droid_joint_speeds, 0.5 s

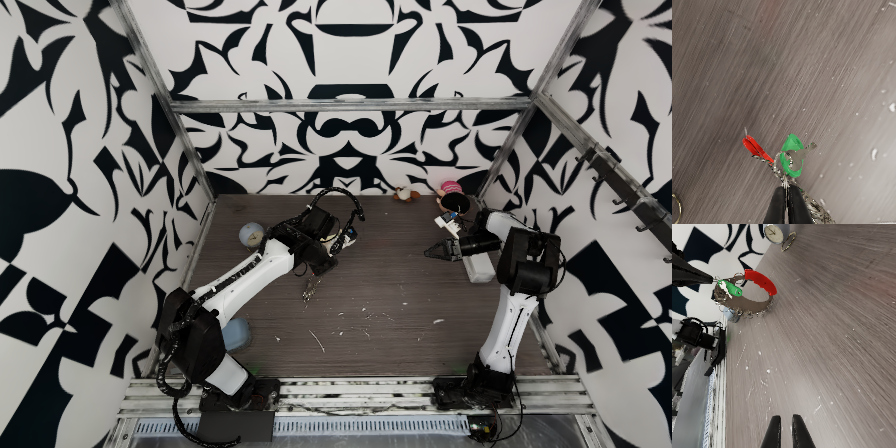R joints -13 128 94 -89 -65 -73, 369 -238 130, 0 94 -34, 61 -27 -74, 9. L joints -35 90 76 -47 -1 27, 315 81 185, 39 -27 -88, -84 -50 -22, 1. Camera -116 62 885, 62 -1 -78, -1 -100 1

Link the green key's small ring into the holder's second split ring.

[0.00, -0.02, -0.02, 0.02, -0.01, 0.02, 0.91, -0.13, -0.14, -0.03, -0.11, -0.27, -0.71, 1.00]
